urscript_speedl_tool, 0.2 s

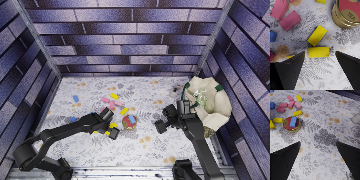R 167 715 379, -33 77 54, 86 2 50, 82. L -168 834 367, 15 94 29, 89 0 -45, 70. Camera 888, 0 77 64, 100 0 0

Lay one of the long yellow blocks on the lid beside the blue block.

speedl(in_tool([0.000, 0.000, 0.000, 0.00, 0.00, 0.00]), a=5) # right
rq_move(13) # right
speedl(in_tool([-0.007, -0.007, -0.005, 0.02, -0.01, -0.05]), a=5) # left
rq_move(46) # left
